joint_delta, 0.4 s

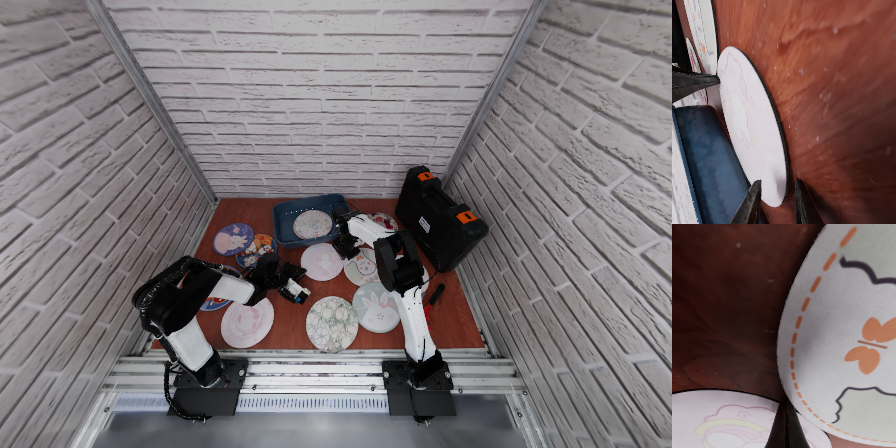R joints 25 133 105 -59 -6 75, 404 -94 14, -2 10 -99, -77 -64 -5, 0. L joints -28 106 32 34 18 105, 328 72 21, 51 -61 -60, -37 47 -80, 25. Camera -51 -56 804, 63 -1 -78, 1 -100 1

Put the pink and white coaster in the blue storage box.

R499520486524497498500 L486527539463479490501
